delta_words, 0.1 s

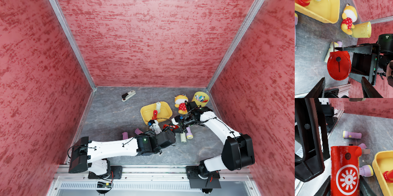R 159 711 326, -87 46 -18, -23 -4 97, 37. L 139 673 288, 53 56 63, 54 -80 26, 54. Camera 901, 1 78 63, 100 -2 0

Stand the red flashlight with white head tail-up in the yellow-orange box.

R close 37 L left 17 down 3 away 14 tipaway 2 ccw 9 tipleft 2 open 1
